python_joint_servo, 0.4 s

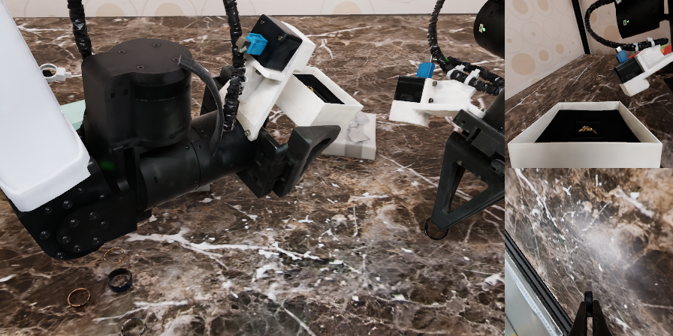R joints 13 90 50 -58 -32 -27, 189 -171 56, -24 49 -84, 54 -65 -54, 6. L joints -53 108 28 73 -2 12, 274 -41 111, 63 -76 -12, -77 -60 -22, 69. Camera -146 9 397, 76 0 -65, 0 -100 -1
right.servo_j([0.221, 1.573, 0.869, -1.016, -0.557, -0.479])
right.gripper.move(0.006)
left.servo_j([-0.933, 1.889, 0.480, 1.282, -0.037, 0.216])
left.gripper.move(0.069)

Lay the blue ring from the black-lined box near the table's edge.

right.servo_j([0.209, 1.637, 0.799, -0.846, -0.606, -0.544])
right.gripper.move(0.000)
left.gripper.move(0.065)
